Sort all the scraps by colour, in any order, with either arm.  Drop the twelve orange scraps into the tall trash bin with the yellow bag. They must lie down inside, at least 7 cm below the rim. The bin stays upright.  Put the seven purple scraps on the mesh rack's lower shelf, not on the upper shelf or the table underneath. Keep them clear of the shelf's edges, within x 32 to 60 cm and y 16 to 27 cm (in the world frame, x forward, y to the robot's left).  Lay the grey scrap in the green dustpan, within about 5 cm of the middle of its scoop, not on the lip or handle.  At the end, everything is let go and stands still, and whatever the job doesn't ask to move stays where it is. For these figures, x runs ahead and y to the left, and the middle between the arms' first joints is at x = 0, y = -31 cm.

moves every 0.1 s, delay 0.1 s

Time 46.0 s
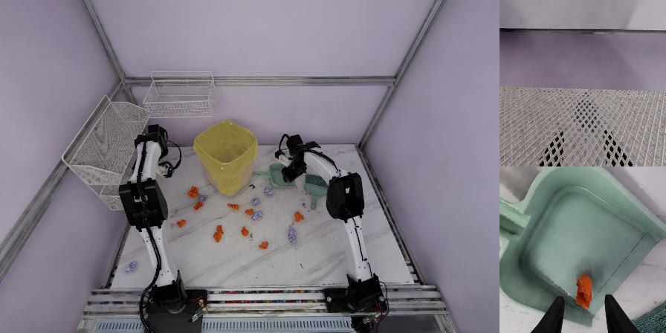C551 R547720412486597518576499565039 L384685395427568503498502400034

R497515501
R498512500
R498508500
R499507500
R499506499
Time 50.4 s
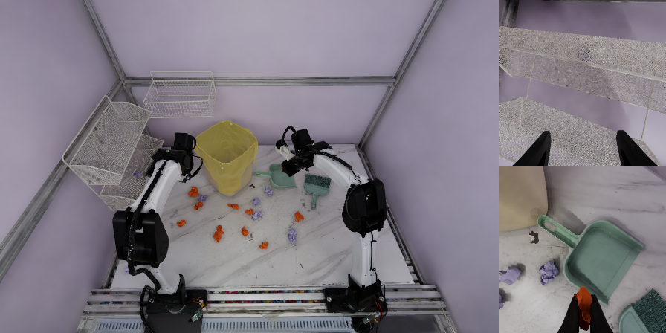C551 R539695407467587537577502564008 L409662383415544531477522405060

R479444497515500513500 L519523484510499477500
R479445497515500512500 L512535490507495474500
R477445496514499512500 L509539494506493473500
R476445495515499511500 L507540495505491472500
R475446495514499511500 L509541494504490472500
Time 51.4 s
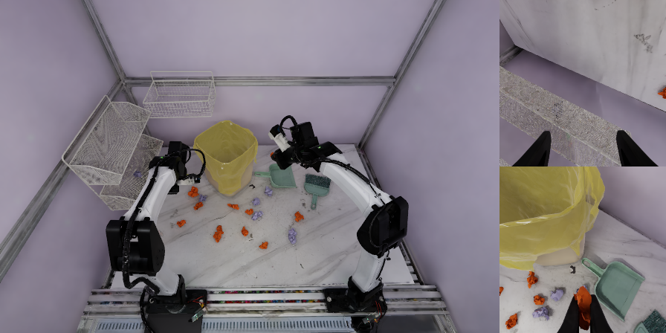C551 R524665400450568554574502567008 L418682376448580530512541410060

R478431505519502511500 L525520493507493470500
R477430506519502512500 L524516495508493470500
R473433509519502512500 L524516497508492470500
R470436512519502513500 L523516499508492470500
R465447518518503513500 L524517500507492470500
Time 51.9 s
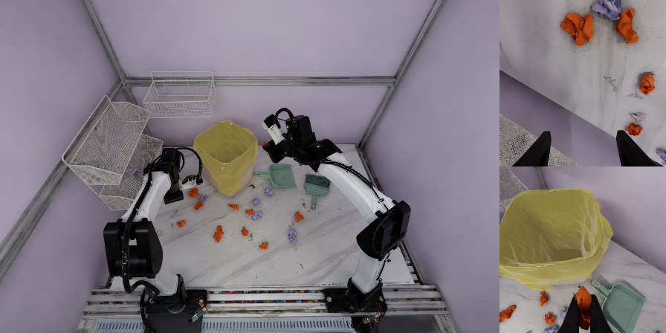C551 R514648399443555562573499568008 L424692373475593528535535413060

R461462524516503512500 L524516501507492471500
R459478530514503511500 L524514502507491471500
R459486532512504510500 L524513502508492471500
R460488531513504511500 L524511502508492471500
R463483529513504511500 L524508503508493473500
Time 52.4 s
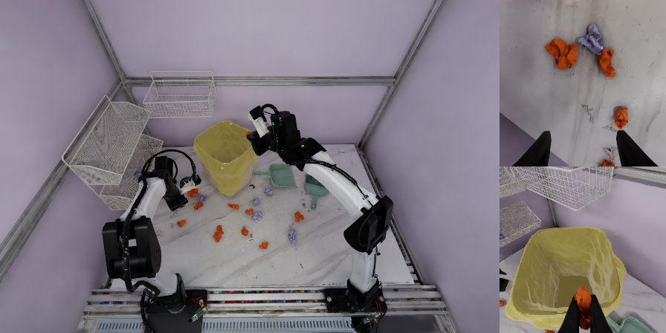C551 R499642404438541567573498568008 L430702370501596528556522420060

R472480523513504511500 L521501505508495478500
R477479521512504510500 L519498506508496481500
R481479518511504510500 L517498505507497483500
R481480518511503509500 L515499503506498484500
R483483516510503509500 L514498502506498486500
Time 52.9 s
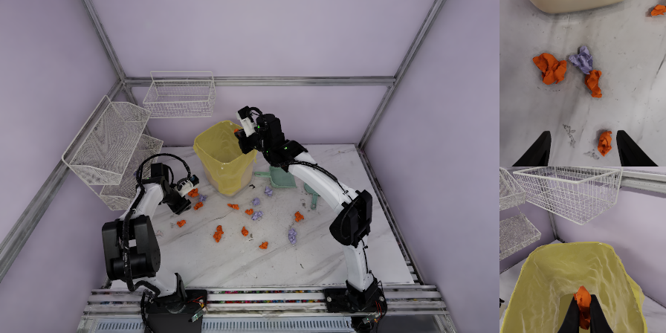C551 R488644410437533570574498567008 L434706370520593532567511426060

R485485514509502508500 L513498502506499487500
R489484511508502507500 L511497502505500490500
R490482511508502507500 L511497502505500490500
R490481510508503507500 L511498502505499489500
R489483510508503507500 L512501500505498488500
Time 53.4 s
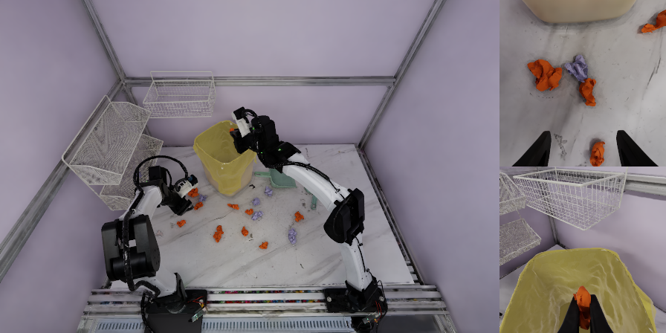C551 R485645412436530571574499567008 L437708371529589534570505429060

R488486510508502507500 L512502499504498487500
R490487510507502506500 L511500501505499489500
R493485509507502506500 L509496503505501492500
R496482508506502506500 L508495503505501494500
R497481506506502506500 L507496502504502496500
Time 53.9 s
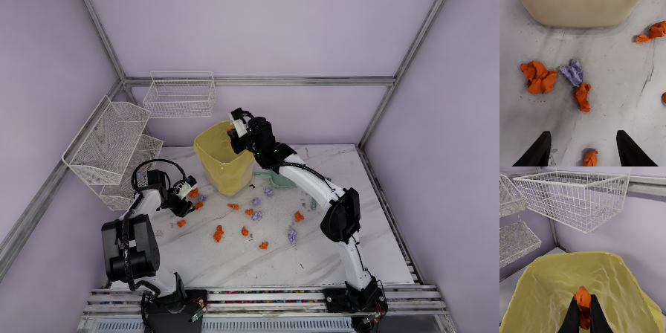C551 R482646413436528572574499567008 L438709370535586536573499431060

R497481506506502506500 L506496501504502496500
R497482506506502505500 L506497501504502497500
R497484505506502505500 L505497500503502497500
R498490504504501503500 L503497500503501498500
R498496502 L501495501
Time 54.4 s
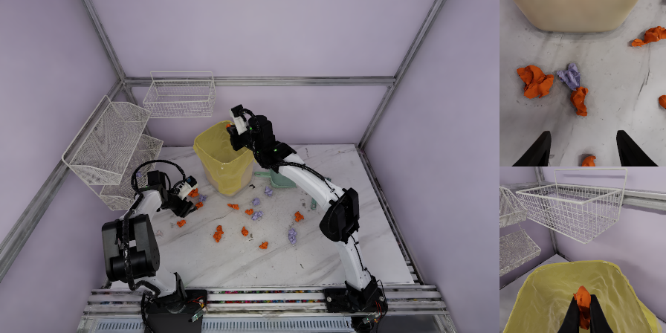C551 R481642414436522574575499566008 L440709370539584537572497431060

L500496501
R500502501 L500497501
hold
hold
hold
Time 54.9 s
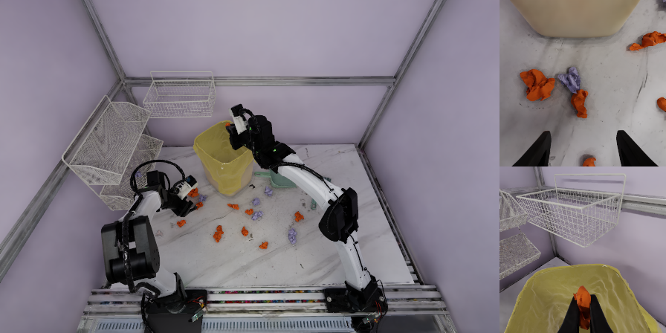C551 R481641415436520574576499565008 L440708371539583539572498431060

R500500499500500500528 L501513507500499501492
R500500499500500500528 L502523512499498501492
R500500499500500500516 L502525512499498501495
L505529512498498501500
L507526511
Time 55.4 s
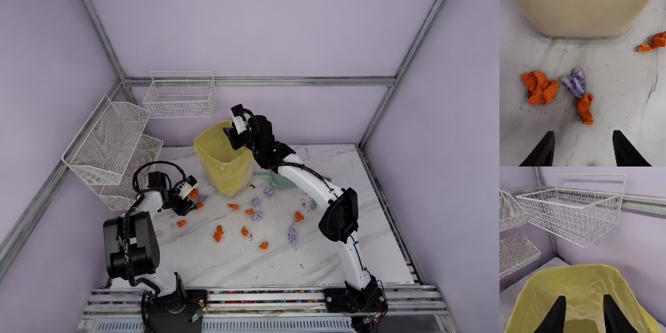C551 R481641415436520574576499565035 L440712373539583540573499431052

L508525512
L506523510
L504521508498498502500
L503518507498498502500
L503518506498498502500
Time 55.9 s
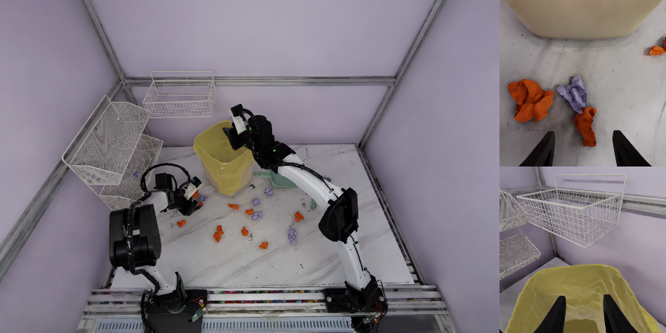C551 R481641415436520574576499565035 L442718377540582541573499431052

L503518504497499502500
L503519503497499502500
L503519503497499502500
L502516502497499502500
L501514501497499502500
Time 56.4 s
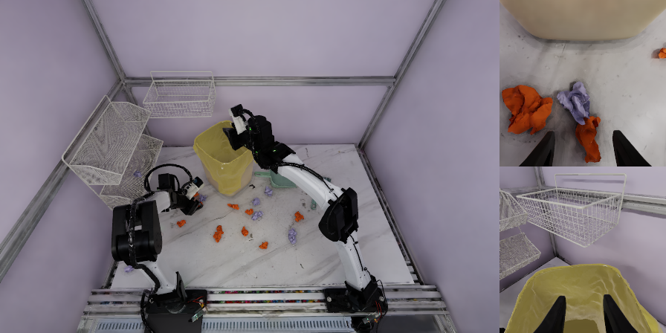C551 R481642415436521574576499565035 L444721378540582541573500431052

L500512500497499502500
R501498500 L500511499497499502500
R501498500 L500512499497499502500
R501498500 L500512499496499502500
L500510498497499502500
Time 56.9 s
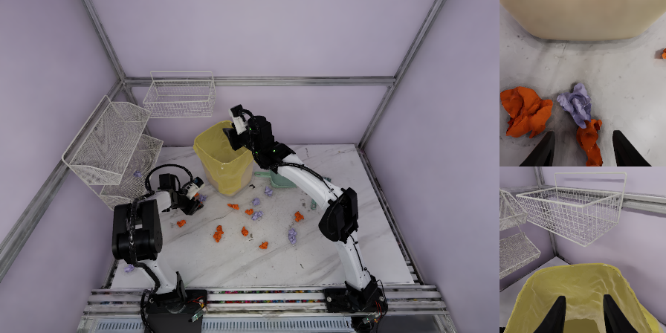C551 R481642415436521574576499565035 L444722379539582541573500432052

R501498500 L500506499
hold
hold
hold
R501498500
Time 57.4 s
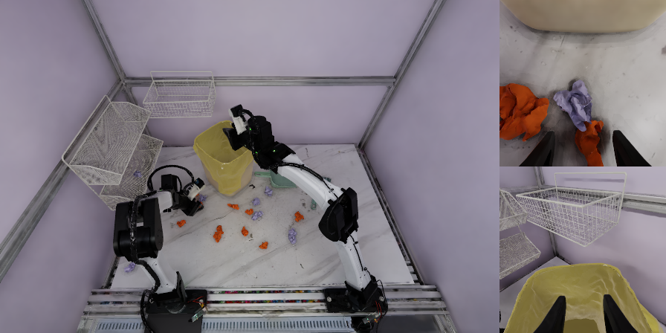C551 R481642415436521574576499565035 L444724379537584540574499432052

hold
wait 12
R507494488498497497516 L500500500500500499460
R514490477497494495516 L501500500500500499460
R521489465496492492509 L500500500500500500474
R524488458496490490500 L500500499500500500493
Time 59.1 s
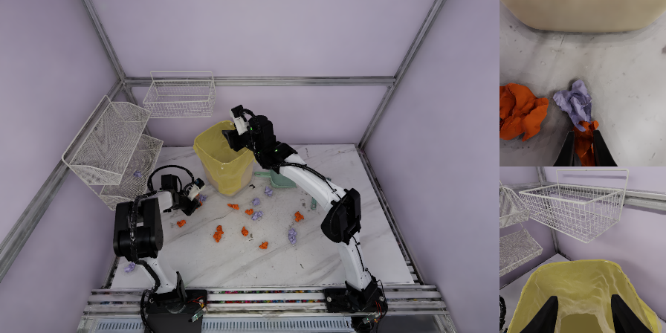C551 R483641411435524572574499567051 L444724379537584540574499432014

R526494459496489489500 L500500499500500499494
R525507462494488487500 L499500499500500500494
R523523463493487485500 L499485499501499498490
R521532463492487484500 L498471498502498497490
R518540463492486483500 L498457497503498496490
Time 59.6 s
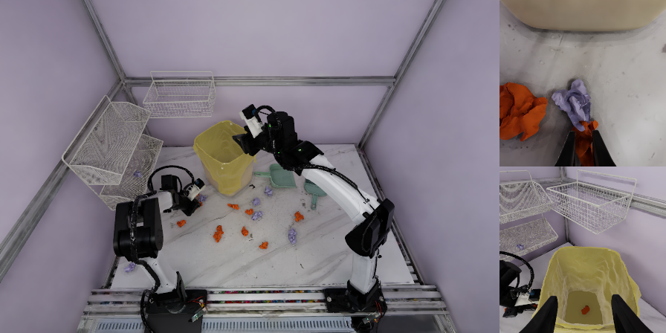C551 R493634396429532563565494576052 L444724378538584539574499432012

R517540463492485484500 L498445499505497496490
R515543466493485484500 L497440502506497496490
R514546467494485484500 L497440502505496496490
R512549469495485484500 L499443501504496496490
R511551470495485484500 L501444500504496496490
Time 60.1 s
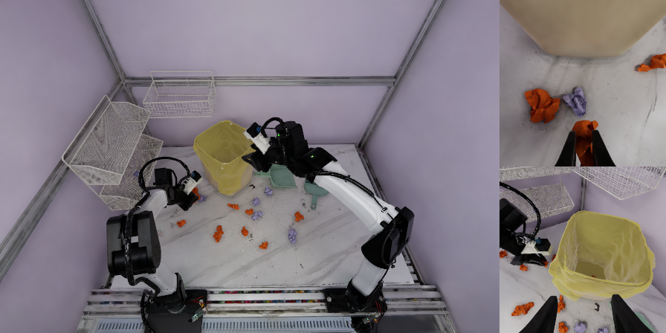C551 R500645383428548549551489585052 L444707378539580545575500434012

R511549470495485485500 L502444500504496496490
R512548470495484485500 L503443501504497496490
R513547469495484486500 L505442502504497496490
R514547468495484486500 L506443502504497496490
R515547467494484486500 L507443500504497497490
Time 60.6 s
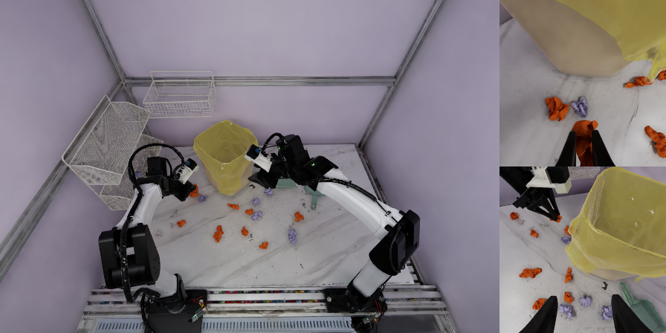C551 R504659373430562536535485593052 L444690380540577550578501437011

R515547466494484486500 L509443499504497497490
R515547466494484486500 L509442499504497497490
R515548465493484487500 L508442499504496497490
R514548464493483487500 L507442498504496497490
R514548463493483487500 L508443497505496498490
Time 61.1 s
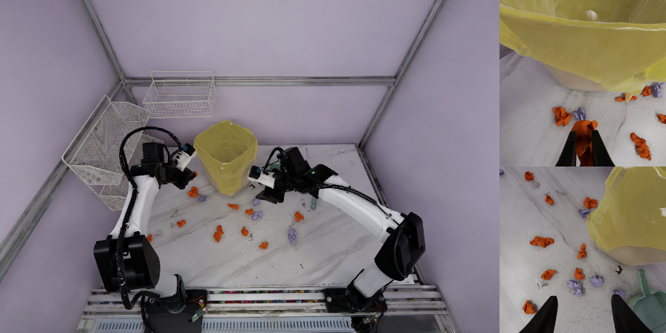C551 R509673364436573523518484597052 L447672382541573555580501440011

R515547462493482487500 L508444498505496498490
R516546462492482487500 L509445499505496498490
R515545461492482487500 L509446502505495499504
R514545460492482488500 L510450504504495499500
R514542461491483488500 L513457509503494498500
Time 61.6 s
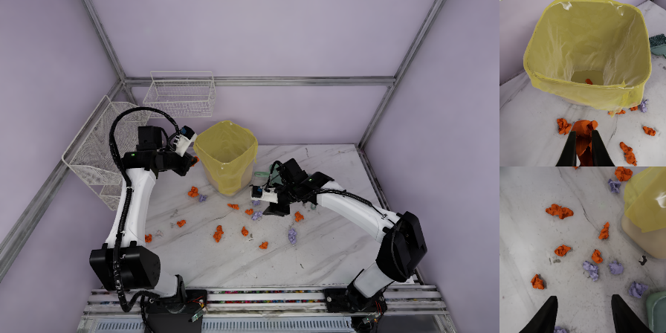C551 R514687355444582511499486599052 L452651384542567561581502441011

R514539464491484489500 L514463512502494498490
R513533468492486491500 L518468518502494498490
R513533469491488491500 L520470522503494498504
R512531471491489491500 L522478527503494498500
R511528473491490492500 L522485530503494498500
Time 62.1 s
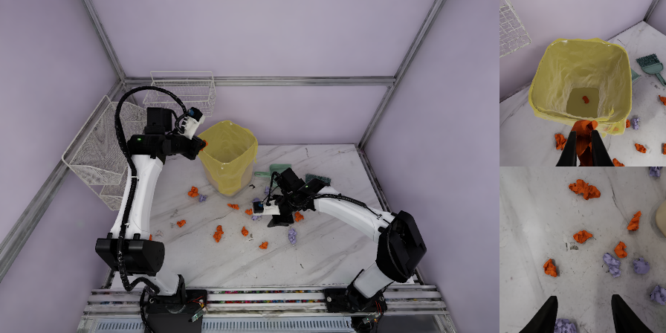C551 R518696347450587502485489598052 L461639391543564564582501443011

R512529473491491491500 L521491533503494498500
R513531473491491491500 L520493533504494498500
R512528475491493491500 L512489526505495499500
R513528476491493491500 L510487524506495499500
R513527477491493491500 L508484522507495499500
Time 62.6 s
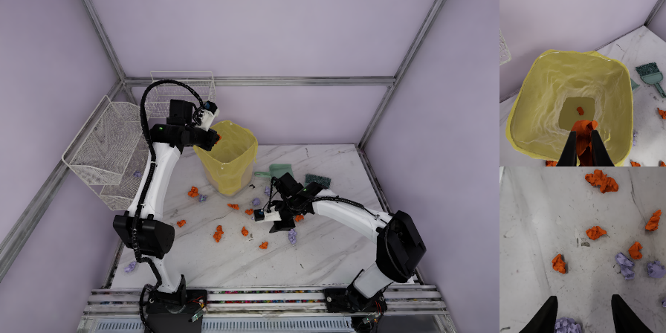C551 R519699344453588498477490597052 L471643401543565562583497445010

R514529476490494491500 L509485521508496499500
R514528477490494491500 L509488519507497499500
R513526479491495491500 L505486516507497499500
R511523481491496492500 L503484515507497499500
R511523481491496492500 L502483514508497500500
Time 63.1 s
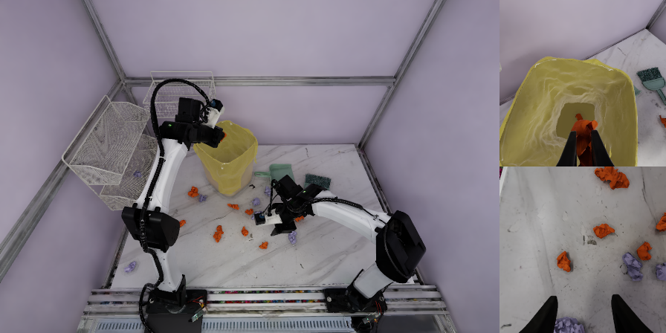C551 R520701342455589496473491596052 L475645406543565562584496446010

R511523482491497492500 L503483513508497500500
R511523482491497492500 L504485513507497500500
R510519484492498493500 L504486514507497500500
R507511490494499495500 L503485514507497499500
R504504495497499498500 L501485511507497499500
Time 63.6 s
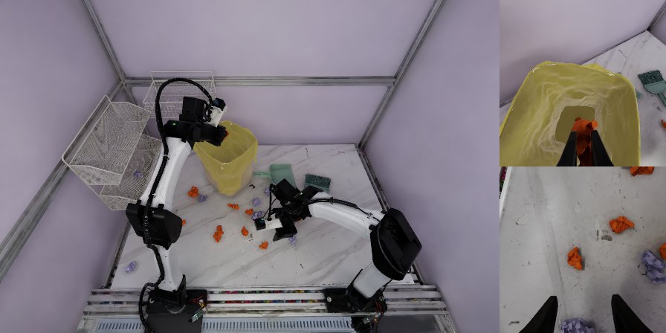C551 R522707338460591489471499596052 L477646409543565563584496446010

R501501498 L500483509507497500500
L499481508508498500500
R499499501 L499482507507498500500
R499499501 L498482507507498500500
R499499501 L498482507507498500500
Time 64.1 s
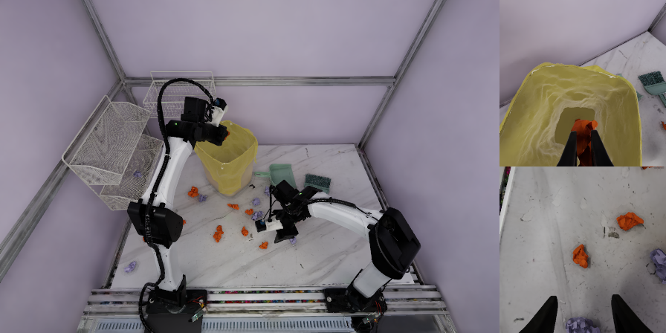C551 R523707337462592487470501595052 L478646410543565563585496447010

R499499501 L498485506506498500500
R499499501 L499490504504499500500
R499499501 L499495502
R499499501 L500498501
R499499501
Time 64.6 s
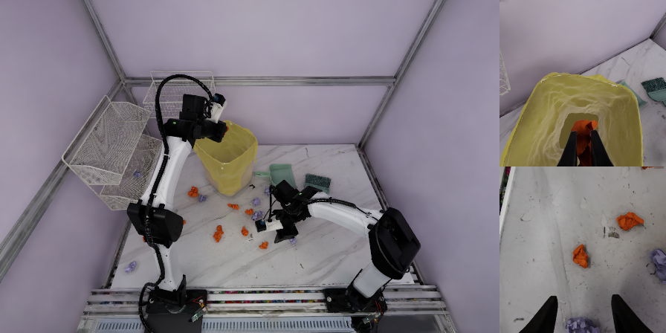C551 R523707337462592487470501595052 L477641412542561568585499448010

R498498501
R498498501
R498498501
R499498501
R499498501
R499498501
R499498501
hold
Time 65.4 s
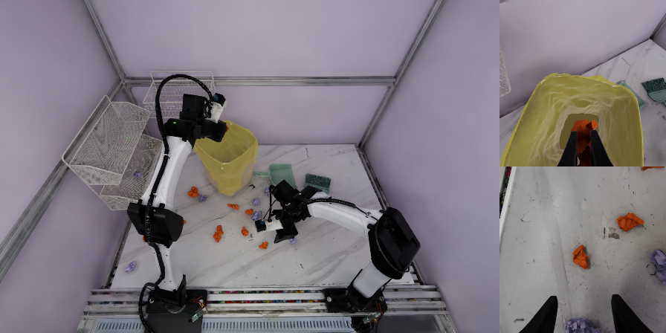C551 R523707337462591487470501595052 L477641412542561568585500448009

hold
hold
hold
R492511494500503500500 L500500499500500500533
R485521490500506500500 L500500499500500500533
R486522490500506500500 L500500499500500500520
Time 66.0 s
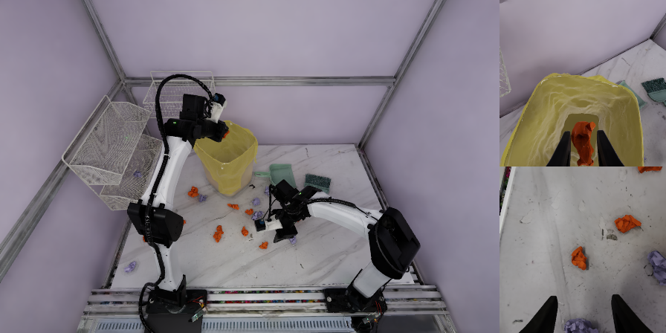C551 R521708337461591488470500595052 L477641412542561568585500448031

R489527493500506499500
R490526500501506499500
R491527502502505499500
R492525501502504498500
R495521502502504498500
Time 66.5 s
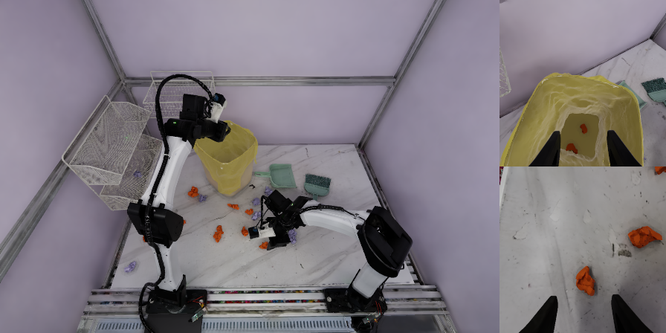C551 R516716333460591487473502596052 L477641412542561568585500448041

R496518502502503498500
R498517502502503498500
R499517501502503498500
R500516500502503498500
R500516500502502498500
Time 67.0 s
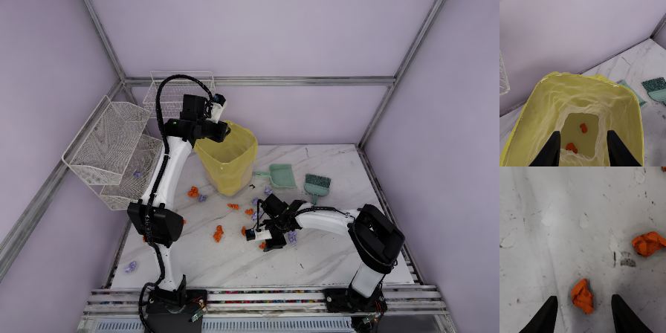C551 R514720333459591488474501596052 L477642412542561567585499448041

R500515500502502498500
R501513501502502497500
R503510500501502497500
R504508500501502497500
R504507501501502498500
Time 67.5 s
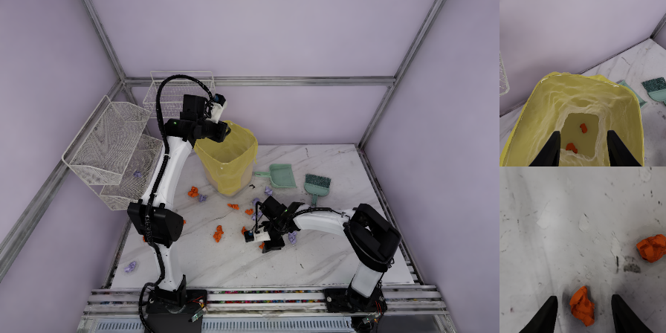C551 R513722333459591488473501596052 L477642412542561567585499448041

R504507501502502498500
R504507500502502498500
R504507500501502498500
R502504500
hold
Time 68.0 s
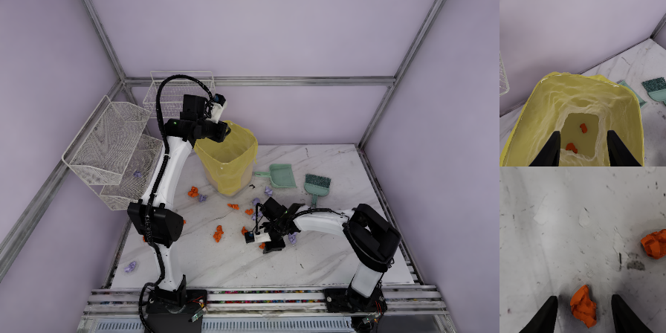C551 R514724333460591489475500597052 L477642412542561567585499448041

hold
hold
hold
hold
R500501499500500499460 L492495491498494499517
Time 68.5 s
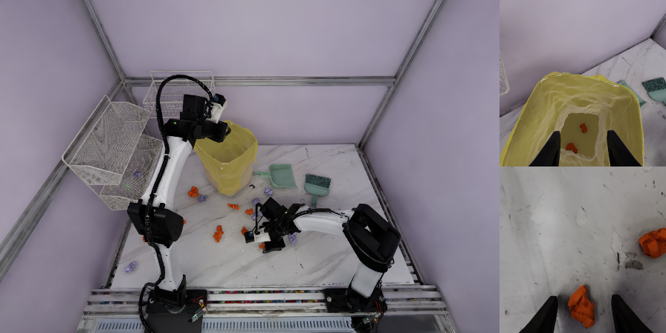C551 R513724333460591490476500597052 L477642412542561567585499448041

R500501499500500499460 L483490482497488498517
R501501500500500500474 L474488473494483498509
R502500501500500500493 L469487468493479497500
R502500501500500500494 L466495468491477497500
R502500501500500500494 L464507468488475497500
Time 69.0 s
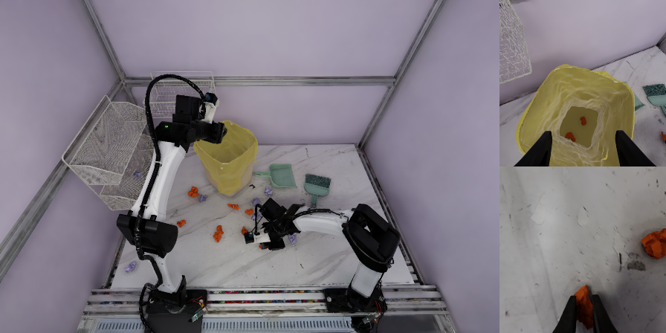C551 R513724333461592490475500597014 L471635403533561572592496461058

R498488508501503503490 L463516469486474497500
R494475515502506505490 L461521469485473497500
R491464521503509508490 L461525469485472497500
R488452528504511511490 L461527469486471497500
R486444531505511513490 L462530471487471498500
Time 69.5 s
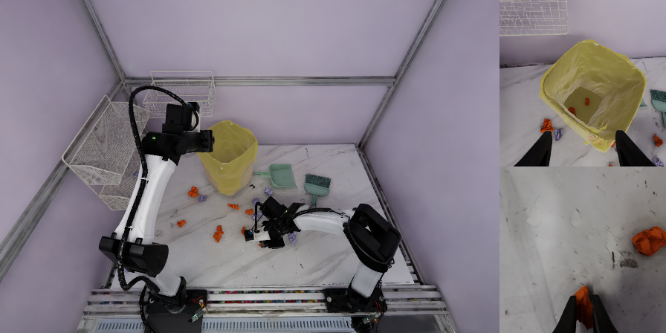C551 R513722335459591492480499598014 L461637390517567572599488489058

R486443530505511513490 L463533472487470498500
R487444527504510513490 L464535474488470498500
R488445525503510513490 L464537474488470498500
R489444525503510514490 L465538474488471499500
R489442525504511514490 L465537474489471499500
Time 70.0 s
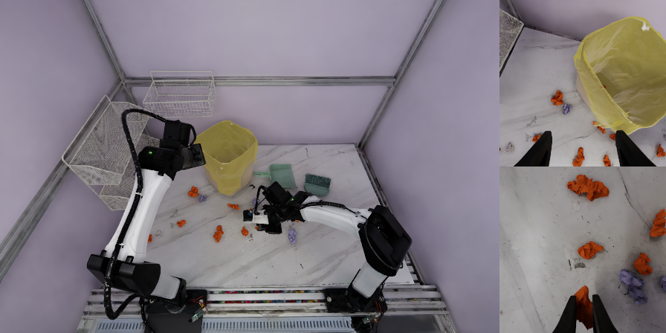C551 R509707346449586503494493600014 L451647378498575566596483522058

R489440525504510515490 L465538474490471500500
R488439525504510515490 L465539474490471501500
R489438526505510515490 L465539474491471501500
R490437525505510515490 L465538474491471501500
R491437524505510515490 L465538473492471502500
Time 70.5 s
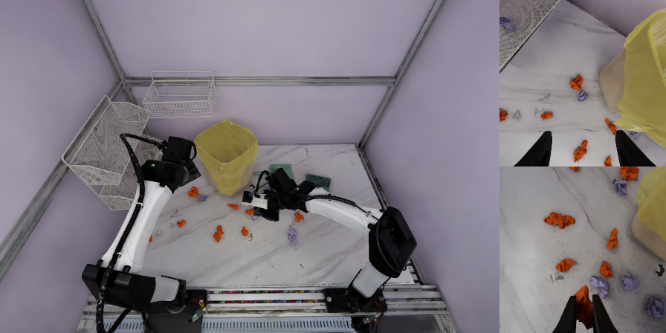C551 R506693355440579513508489599014 L443660369482581556584483551058

R491435525506510516490 L465537472492471502500
R492434525506509516490 L465537471492471503500
R492434525506509516490 L465536471493471503500
R492432526507509516490 L466536470493471504500
R493434525507509516490 L466536470493472504500
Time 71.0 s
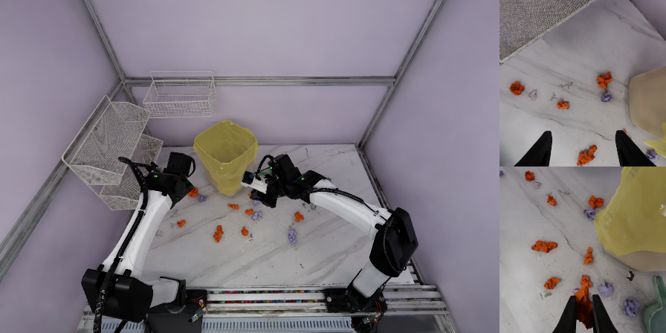C551 R503677364433571524522488597014 L434673359468584543564486575058

R493436525506509516490 L467535470493472505500
R494438526506509516490 L467534470494472505500
R493439528507510516490 L467534470494472505500
R492441530507510515490 L467534470494472506500
R491444532507510515490 L468533472494473506500
